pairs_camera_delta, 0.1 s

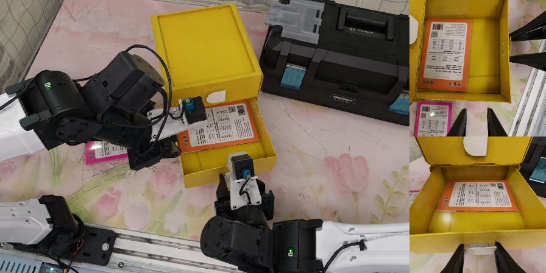R 54 80 661, -19 -59 78, 98 -18 10, 38. L -59 18 626, 51 24 82, 24 88 -41, 25. Camera 744, 1 -48 -88

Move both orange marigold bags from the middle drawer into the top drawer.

R: position x=+11 y=+33 z=-10 rotation rx=-0.6 ry=+0.4 rz=-0.5 grip=-11 | L: position x=+44 y=-3 z=-1 rotation rx=-2.7 ry=+2.3 rz=-0.3 grip=+1
